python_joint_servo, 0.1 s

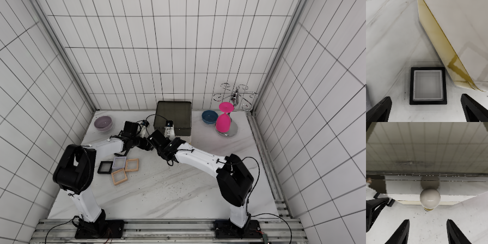R joints 52 107 86 -34 38 42, 363 -2 178, 76 -3 -65, -3 -100 2, 51. L joints -16 106 62 -7 5 8, 439 155 74, 57 -29 -77, -45 -89 0, 92. Camera -127 -62 902, 65 0 -76, 0 -100 0
right.servo_j([0.909, 1.866, 1.493, -0.602, 0.661, 0.726])
right.gripper.move(0.051)
left.servo_j([-0.282, 1.847, 1.089, -0.128, 0.092, 0.137])
left.gripper.move(0.092)

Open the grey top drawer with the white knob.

right.servo_j([0.845, 1.916, 1.537, -0.529, 0.625, 0.652])
right.gripper.move(0.050)
